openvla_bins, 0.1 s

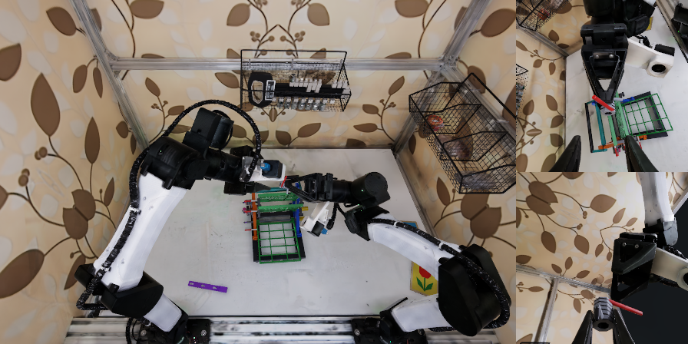R 76 31 650, -97 -13 -18, 20 -17 -97, 16. L 18 14 616, 74 21 64, -13 98 -17, 40. Camera 898, 0 -63 -77

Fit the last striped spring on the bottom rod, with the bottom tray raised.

128 127 128 126 129 129 0 131 124 130 133 129 122 112
